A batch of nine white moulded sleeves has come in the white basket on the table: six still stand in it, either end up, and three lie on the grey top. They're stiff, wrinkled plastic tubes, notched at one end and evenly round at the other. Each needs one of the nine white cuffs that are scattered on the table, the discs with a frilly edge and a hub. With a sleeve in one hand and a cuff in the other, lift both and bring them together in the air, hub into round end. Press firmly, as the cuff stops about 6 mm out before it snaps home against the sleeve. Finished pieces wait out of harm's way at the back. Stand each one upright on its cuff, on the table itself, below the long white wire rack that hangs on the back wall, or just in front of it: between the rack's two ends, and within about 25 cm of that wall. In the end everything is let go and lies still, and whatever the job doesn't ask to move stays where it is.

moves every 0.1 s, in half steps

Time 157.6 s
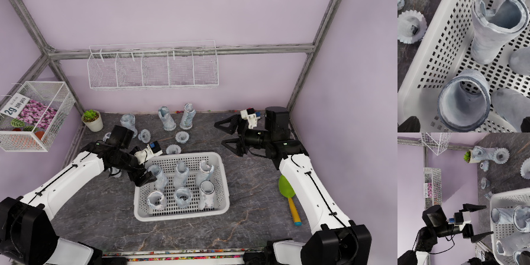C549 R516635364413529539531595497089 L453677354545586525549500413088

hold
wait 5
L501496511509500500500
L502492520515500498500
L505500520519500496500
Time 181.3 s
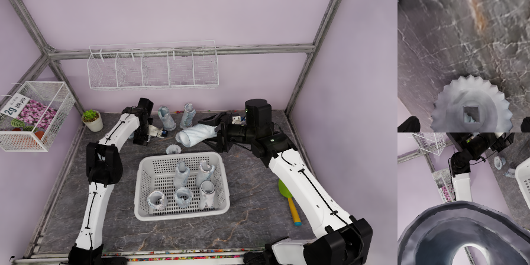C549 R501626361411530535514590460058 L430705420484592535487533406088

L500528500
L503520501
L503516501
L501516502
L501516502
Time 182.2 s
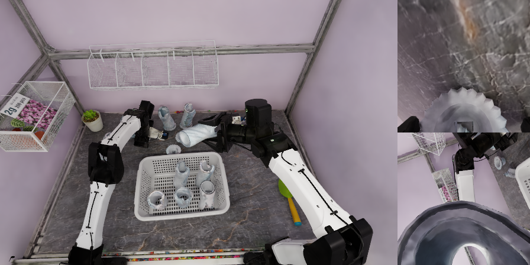C549 R501626361411530535514590460058 L430709420483593533488531406088

L501492502
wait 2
L502498499
L503498501
L503498501498500501460
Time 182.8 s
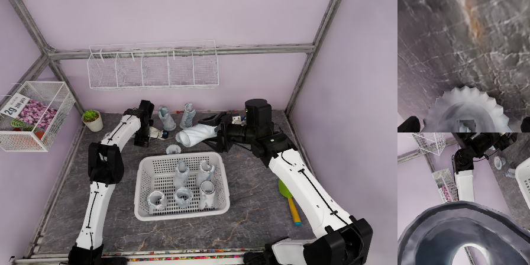C549 R501626361411530535514590460058 L430708420483593534488532406080

L502496503500500500460
L502502499498500501460
L500512491494500501460
L500514491494500501460
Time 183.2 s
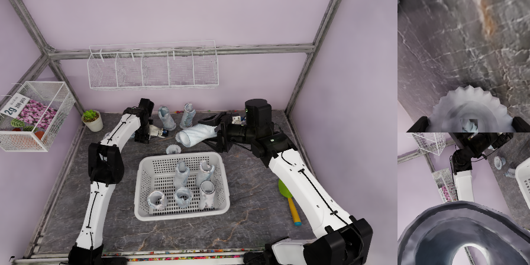C549 R501626361411530535514590460058 L431707421484592535489534407069

L500514491494500501460
L499510494
L500504496
hold
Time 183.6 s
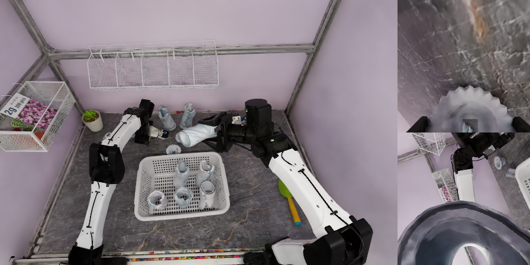C549 R501626361411530535514590460058 L430708420483593533488532406069

hold
hold
R503502514503510501490 L503484501506500499490
R508504526505518502490 L506468503510498497490
R512518537511530499490 L513440495516490491490
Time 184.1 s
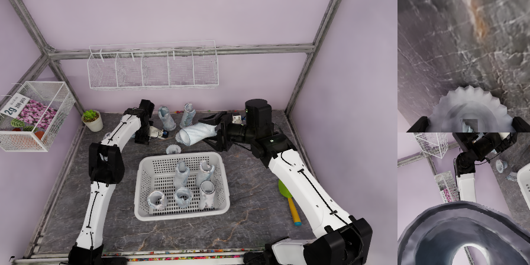C549 R501626363413529539513591461058 L430708420483593534489532406069

R516528541514538497490 L523414487521484484490
R513522532512532498490 L523410487521486484490
R514514529523530496490 L531394489525478475490
R514508529533530493490 L535392492527470466490
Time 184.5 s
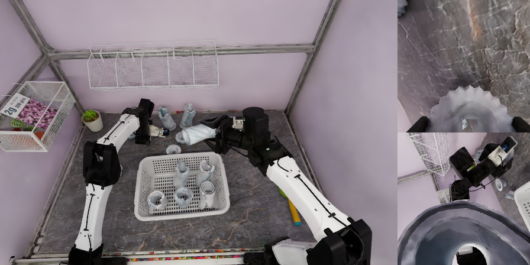C549 R502632366419529552511593465058 L433702416486592535500536407069

R514510524540530489490 L537396479526464460490
R514504524543530487490 L538398474525462458490
R516498523548530487490 L543398474525462456490
R516492523550528488490 L545398479526464453490
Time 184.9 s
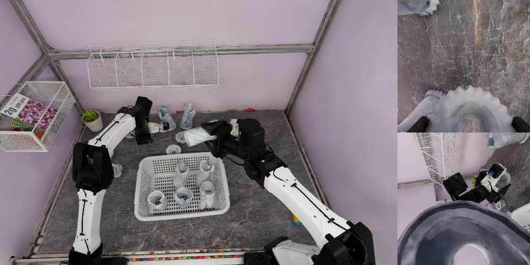C549 R503636367427524564514597480058 L437693410493592539523539411069

R516490521550528488490 L547404478526468448490
R516486521551526489490 L547408478524472445490
R516488516547524490490 L546412476523474443490
R516490512545522490490 L547412478525476442490
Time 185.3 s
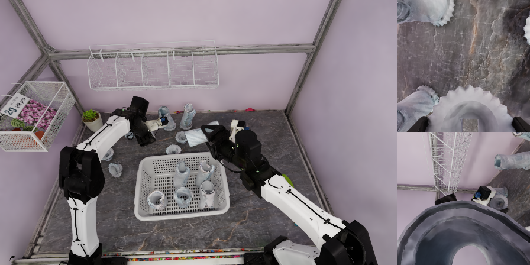C549 R504639369434515574520598498058 L441685404506590543545536418069

R510498506533516493490 L546412476525476442490
R507504501520512495490 L546410476525478442490
R505498502512508498490 L546408476527478441490
R505494502509508500490 L546408476526478440490
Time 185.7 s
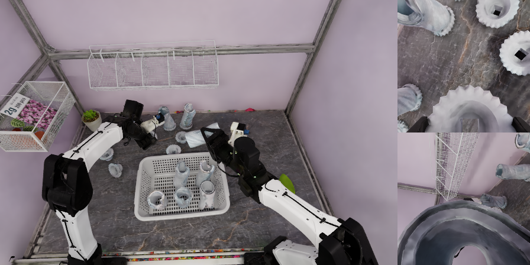C549 R504640369437510577523597506058 L446680397521585549563527427069

R506494503506506499490 L548410475524480441490
R505496502504506500490 L549412477523482439490
R505500502 L548416475520484438490
R505498502 L545418474519486436490
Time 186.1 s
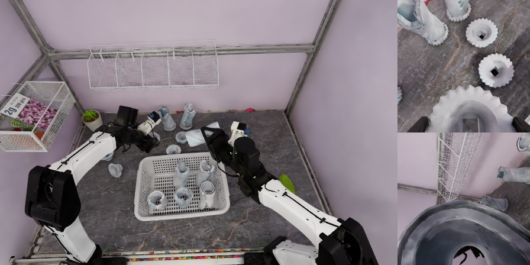C549 R504640369438509578523597507058 L450674390535577554576511436069

R504500500 L544416475519486436490
R504498500 L542416476520488438490
L539414476520488438490
L539412476522488437490
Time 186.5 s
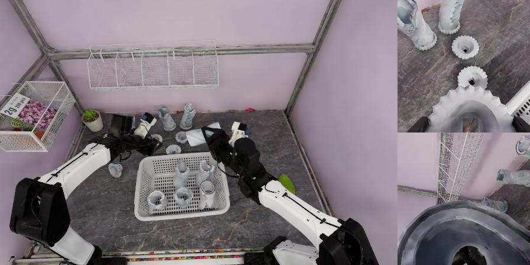C549 R505640369440509579524597508058 L454671385547566558582490444069

L538412474522486437490
L538410474522486437490
L537408472522486437490
L534406471522486437490
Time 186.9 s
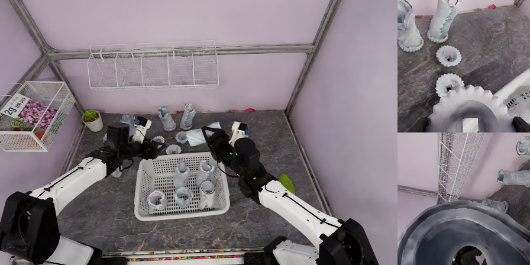C549 R505639369440508579524597508058 L458667379557552564582469452069

L532410471522486437490
L529412470519486436490
L526414469517484437490
L522416469515484437490
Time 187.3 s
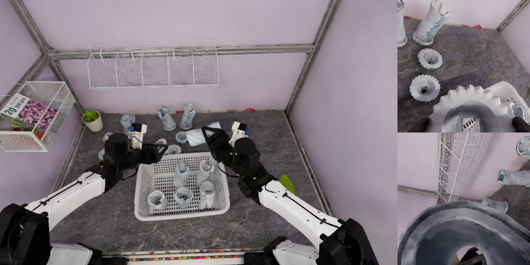C549 R505639369440508579524597508058 L463664373563538568575448460069

L520416470515482437490
L515416473513480438490
L512418473513478438490
L508416473513478438490
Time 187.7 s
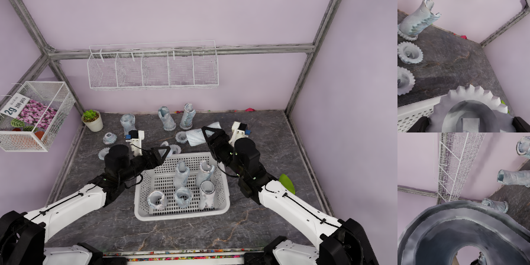C549 R505639369440508579524597508058 L467661367565525572562428469069

L505418472513476438490
L502418471512476436490
L499418470514474435490
L497420470513474433490
